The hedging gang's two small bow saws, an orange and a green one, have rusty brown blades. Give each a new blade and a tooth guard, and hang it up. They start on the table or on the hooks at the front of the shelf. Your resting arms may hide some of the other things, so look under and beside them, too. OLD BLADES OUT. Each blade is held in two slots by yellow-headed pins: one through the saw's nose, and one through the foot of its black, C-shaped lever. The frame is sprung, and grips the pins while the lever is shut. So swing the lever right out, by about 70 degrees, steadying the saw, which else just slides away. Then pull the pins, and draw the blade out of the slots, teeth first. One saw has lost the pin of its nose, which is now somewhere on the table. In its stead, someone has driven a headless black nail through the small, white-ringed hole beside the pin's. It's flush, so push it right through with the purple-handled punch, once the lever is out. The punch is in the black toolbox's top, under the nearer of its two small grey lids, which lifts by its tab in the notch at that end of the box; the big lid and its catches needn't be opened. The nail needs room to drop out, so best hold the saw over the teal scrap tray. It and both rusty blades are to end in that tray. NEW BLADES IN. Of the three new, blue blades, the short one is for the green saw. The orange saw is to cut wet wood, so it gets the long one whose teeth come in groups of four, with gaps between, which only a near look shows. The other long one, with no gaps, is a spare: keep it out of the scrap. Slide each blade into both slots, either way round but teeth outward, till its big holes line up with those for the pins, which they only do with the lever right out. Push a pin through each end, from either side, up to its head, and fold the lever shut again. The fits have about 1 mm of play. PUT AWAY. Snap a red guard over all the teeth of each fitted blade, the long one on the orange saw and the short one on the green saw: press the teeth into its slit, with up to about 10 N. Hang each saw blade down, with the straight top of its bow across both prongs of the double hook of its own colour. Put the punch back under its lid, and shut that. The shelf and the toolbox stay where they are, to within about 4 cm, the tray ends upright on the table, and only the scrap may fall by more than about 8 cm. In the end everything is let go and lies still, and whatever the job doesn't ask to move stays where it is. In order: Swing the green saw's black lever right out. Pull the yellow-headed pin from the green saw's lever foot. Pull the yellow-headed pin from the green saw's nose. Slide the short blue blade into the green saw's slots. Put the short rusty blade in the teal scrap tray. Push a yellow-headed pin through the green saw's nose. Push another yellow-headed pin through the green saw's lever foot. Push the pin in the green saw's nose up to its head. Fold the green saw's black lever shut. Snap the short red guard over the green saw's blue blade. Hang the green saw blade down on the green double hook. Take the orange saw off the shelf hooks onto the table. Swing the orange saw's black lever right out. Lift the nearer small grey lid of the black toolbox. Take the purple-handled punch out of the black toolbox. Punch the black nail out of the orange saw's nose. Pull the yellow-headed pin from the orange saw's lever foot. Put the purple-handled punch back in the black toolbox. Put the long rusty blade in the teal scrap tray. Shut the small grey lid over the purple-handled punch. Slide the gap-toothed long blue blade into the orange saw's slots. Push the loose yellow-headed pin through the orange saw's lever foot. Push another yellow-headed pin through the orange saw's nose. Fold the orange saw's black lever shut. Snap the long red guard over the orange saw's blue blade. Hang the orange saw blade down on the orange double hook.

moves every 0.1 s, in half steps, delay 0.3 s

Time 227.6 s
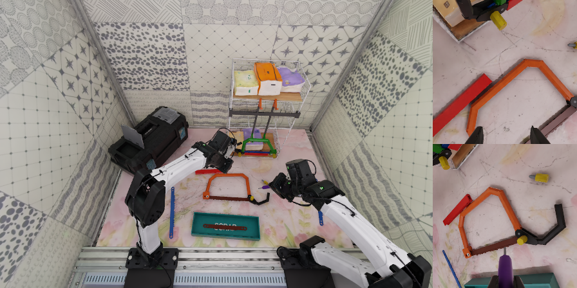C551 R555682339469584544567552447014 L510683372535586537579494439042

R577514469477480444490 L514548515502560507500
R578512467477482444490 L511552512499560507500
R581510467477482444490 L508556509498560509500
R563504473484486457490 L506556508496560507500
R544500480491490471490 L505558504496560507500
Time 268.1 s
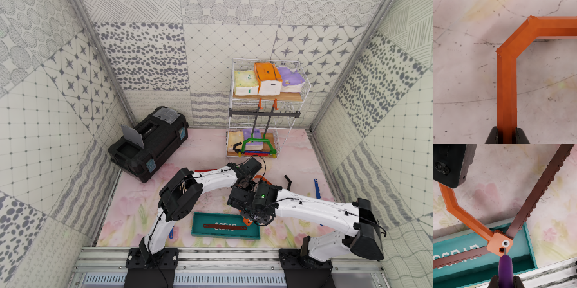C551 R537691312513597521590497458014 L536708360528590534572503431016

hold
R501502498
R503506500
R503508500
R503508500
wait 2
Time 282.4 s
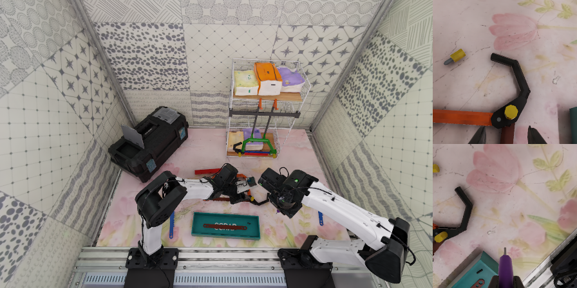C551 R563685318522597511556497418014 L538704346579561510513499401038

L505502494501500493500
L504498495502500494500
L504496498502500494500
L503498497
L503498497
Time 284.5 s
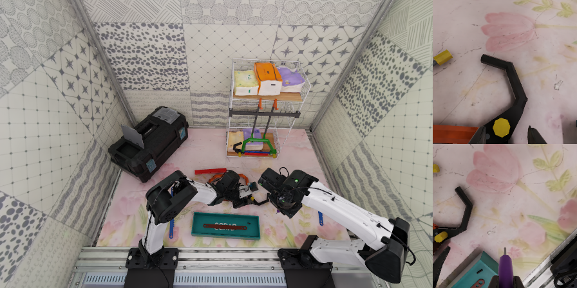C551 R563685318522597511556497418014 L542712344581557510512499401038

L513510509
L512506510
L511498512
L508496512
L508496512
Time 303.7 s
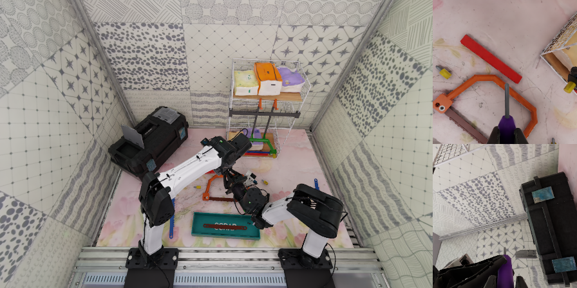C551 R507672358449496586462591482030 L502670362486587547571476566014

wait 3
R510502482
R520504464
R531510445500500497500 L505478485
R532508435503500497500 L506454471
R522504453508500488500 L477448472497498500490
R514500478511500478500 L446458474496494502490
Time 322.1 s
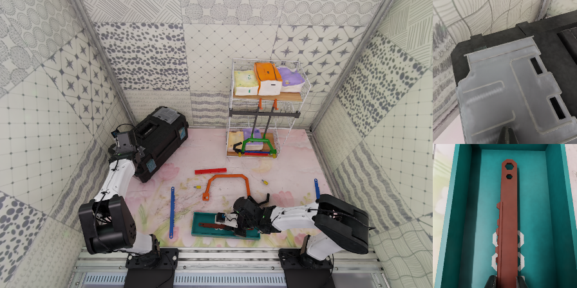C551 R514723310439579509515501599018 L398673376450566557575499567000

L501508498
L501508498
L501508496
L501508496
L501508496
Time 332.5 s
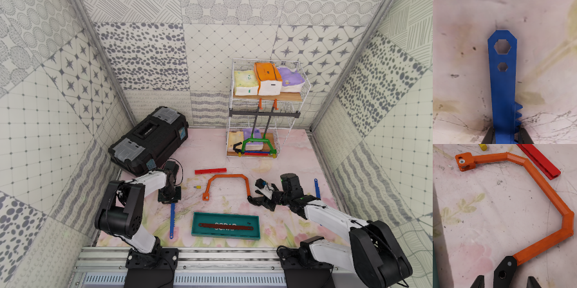C551 R548709340435565539552500585037 L446719340498600501599502513021

R555480555510510516500 L516434506506506500490
R542478546510506513500 L513446503504504498490
R539470552512506513500 L518456497501512498490
R544466559515508513500 L528464492500520500490
R555468568514512515500 L539464491500528500490
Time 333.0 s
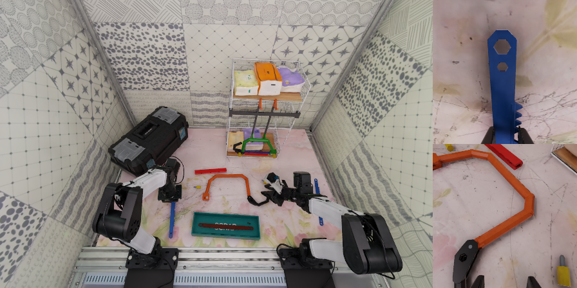C551 R561710348437561548563504577037 L447714340498600500599502510021

R545472555512508513500 L531466498503524500490
R522498545512502510500 L538462499503530500490
R503524539511500509500 L551460496504538498490
R500522531508498507500 L568454495504548498490
R500504521509498505500 L572454493504552498490
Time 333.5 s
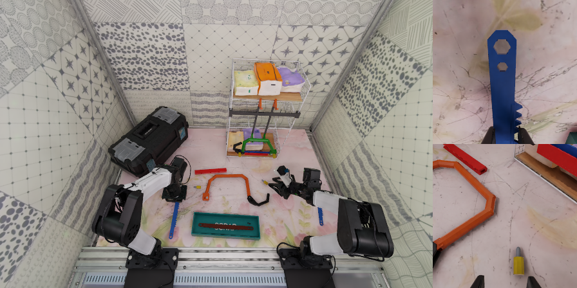C551 R570710358439555557570506571037 L453710339497600499600503497021

R498484511510498503500 L570456492503552500490
R499484507507498504500 L569462491500550500490
R497490503503498505500 L567468489499552502490
R497492500 L566474488497552503490
R498492499 L567476486499552502490
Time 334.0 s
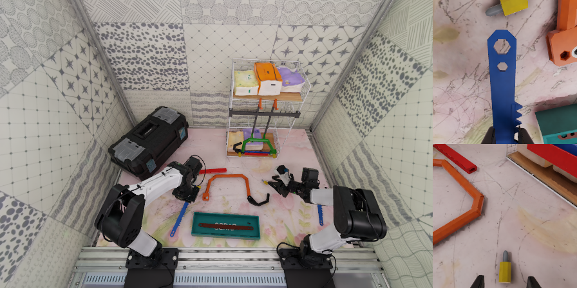C551 R571714362439553559571504571037 L468704338499600502594502466021

R498496499 L569478488499552502490
L570480489499552502490
L572482490499554502490
L572486490500554500490
L570490489502554501490
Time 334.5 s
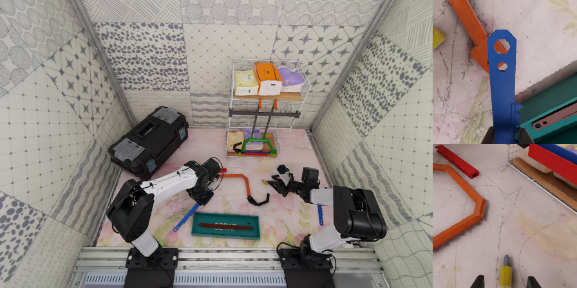C551 R570713362437551559570504571037 L482701337499600502579502439021

L570492489502554501490
L572494490502554501490
L573498492500556500490
L572498493500556500490
L569500493502552501490
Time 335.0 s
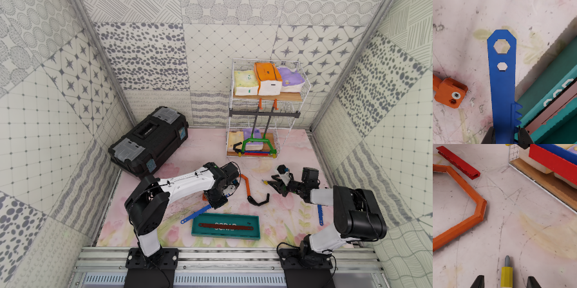C551 R570712362436551558570505572037 L500701334500600502551502414021

L561498494502546501490
L549496495502540501490
L528494498502528501490
L521494500500522503490
L518492500500520503490
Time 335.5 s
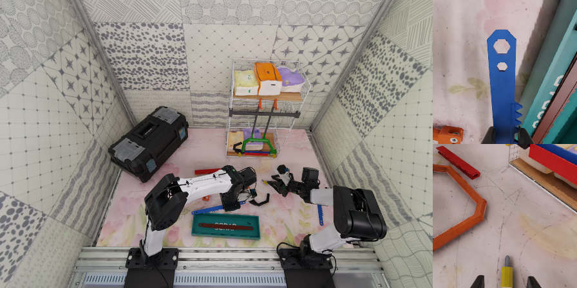C551 R570712362436551558570505572037 L515703333501600503523502403021

L524494500500520500490
L521494497500518500490
L518494497500516500490
L520494501502516501490
L521494500502516501490
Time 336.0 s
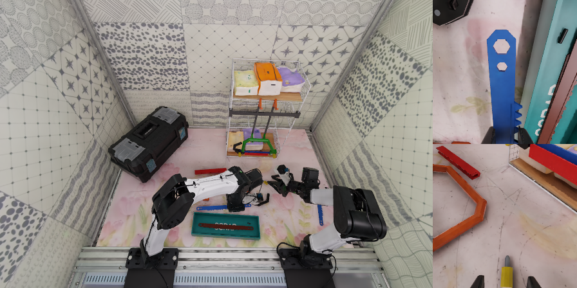C551 R570712362436551558570505572037 L521703332501600502507502400021

L517494502502514501490
L510494501499508502490
L503492503
L502492501
L502492501
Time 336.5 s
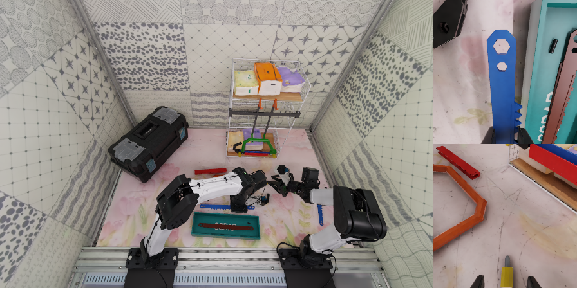C551 R570712362436551558570505572037 L525704331502600503499503400021

L502492501
L503494503
hold
hold
hold
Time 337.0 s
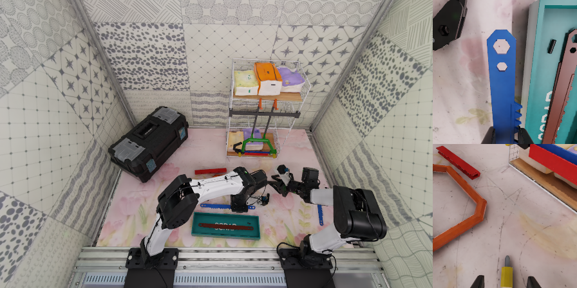C551 R570712362436551558570505572037 L525703331501600502498502400021

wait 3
L502512504
L502522507501502498490
L505542510
L505556512
L502550510
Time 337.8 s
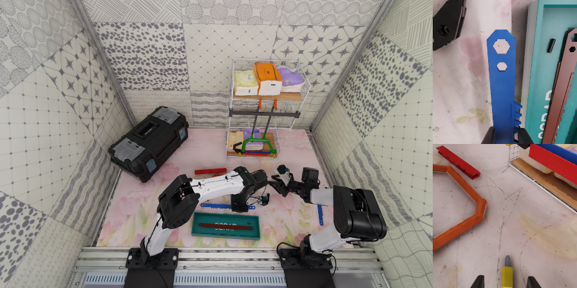C551 R570713362436551558570505572037 L525703331501600502497502400021

L501546511
L501538514501500498490
L498538514
L497540513
L495532509
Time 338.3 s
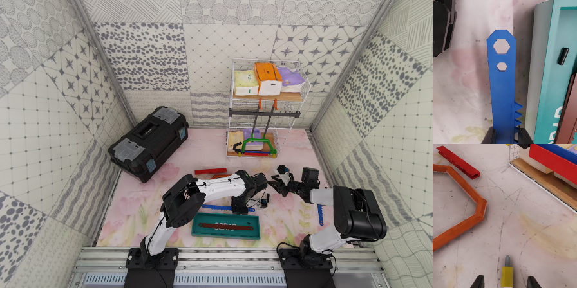C551 R570713362436551558570505572037 L526710332500600502495502400021

L497524513
L497518516
L494518519
L495516522
L498514524
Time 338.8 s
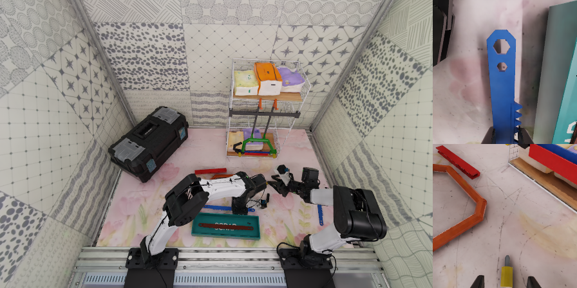C551 R570713362437551558570505572037 L527715333501600502494502400021

L500510524
L503506521
L504502517
L504500511
L504500511
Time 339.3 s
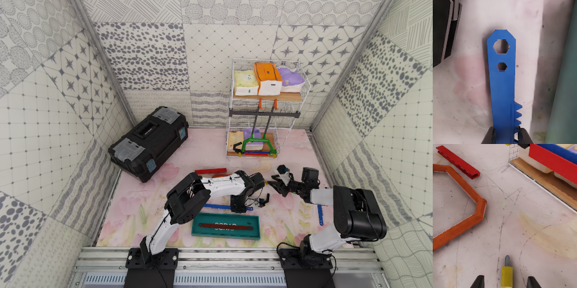C551 R570713362437551558570505572037 L526717336499600501495501400021

L504500511
L504500511
L502500510
L502500507
hold
hold
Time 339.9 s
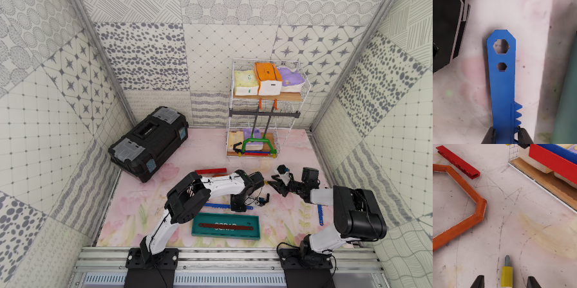C551 R570713362437551558570505572037 L526717337500600502495502400021

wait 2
L500500503
L500500506
L501500511
L500500516
L497500519
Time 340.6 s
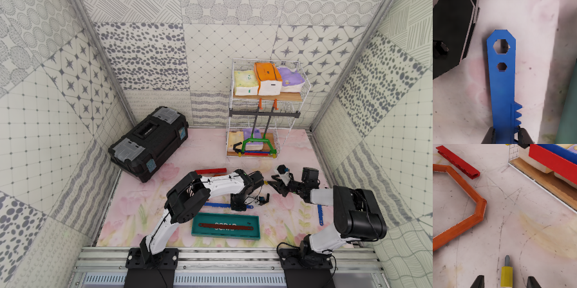C551 R570713362437551558570505572038 L527717338501600502495502400021

L494500516
L493502508
L493502508
L495502509
L494502513
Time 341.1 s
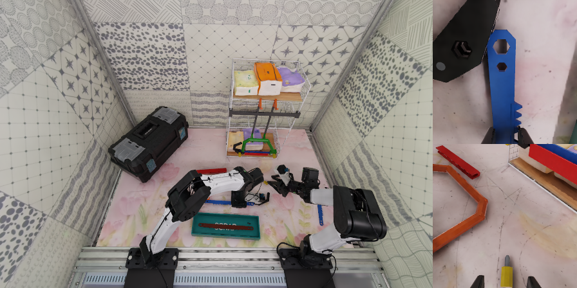C551 R570713362437551558570505572038 L527717341502600503496503400021

L494502516
L494502510
L495500503
L494500495
L494500495
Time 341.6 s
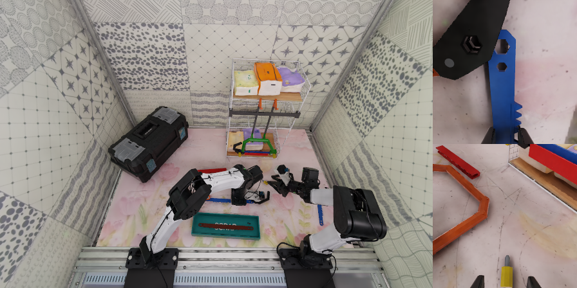C551 R570713362437551558570505572038 L527717344502600503496503400021

L494500495
L494500495
L495500496
L495500496
L497502497
L497502497
L497502497
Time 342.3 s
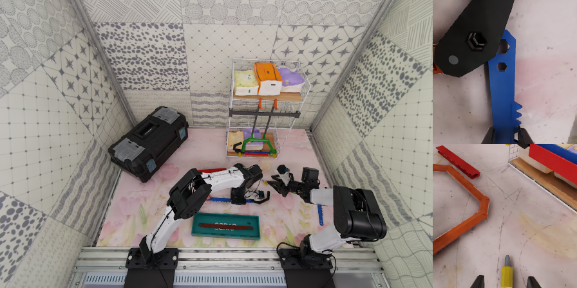C551 R570713362437551558570505572038 L527717345502600503495503400021

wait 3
L500500500
L502500501
L503500505500498500490
L505500507
L505500510501496498490
L505500510
L504500511
L507500514501494498490
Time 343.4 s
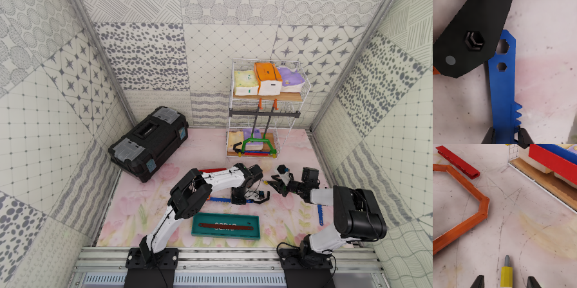C551 R570713362437551558570505572038 L527718345501600502495502400021

L507500514501494498490
L507500514503494500490
L503500508
L502500507
L500500506
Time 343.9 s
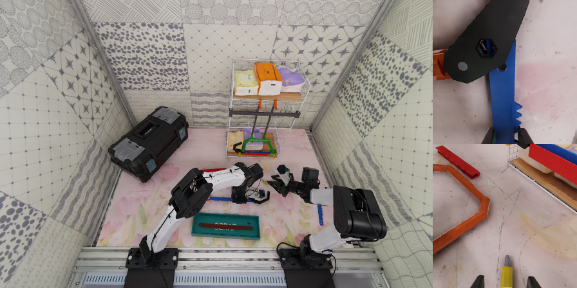C551 R570713362437551558570505572038 L528718346501600502496502400021

L500500506
L500500506
L500500506
L500500506
L500500506
L502500504
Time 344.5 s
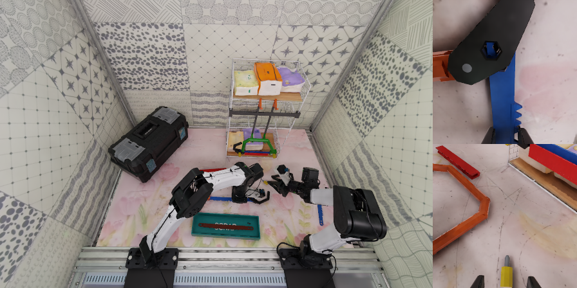C551 R570713362437551558570505572038 L528718346501600502497502400021

L502500504
L502500504
L502500504
L502500504
hold
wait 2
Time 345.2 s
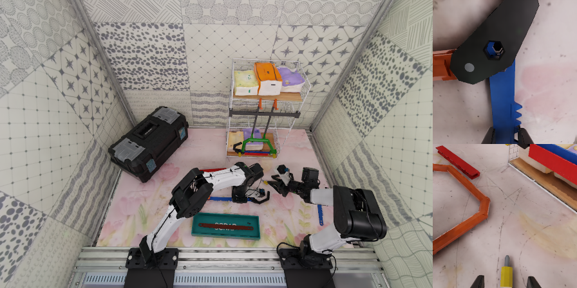C551 R570713362437551558570505572038 L528718346501600502498502400021

hold
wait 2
L501500498498500499525
L501500498498500499525
L501500498498500499520
hold
